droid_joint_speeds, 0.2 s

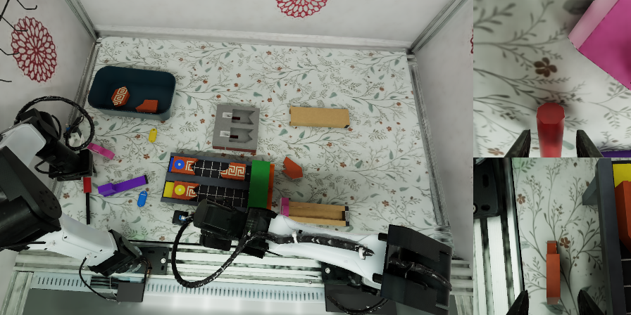R joints 75 102 63 -23 -5 -6, 91 106 69, 6 50 -86, 99 -11 0, 46. L joints 36 104 60 -51 -3 20, 224 475 22, -8 -2 -100, 25 -97 0, 41. Camera 25 37 800, 34 0 -94, 5 -100 2

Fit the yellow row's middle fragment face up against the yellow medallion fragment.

[0.00, 0.08, -0.11, 0.18, 0.00, 0.00, 0.52, -0.03, -0.11, 0.19, -0.32, 0.02, -0.04, 0.55]
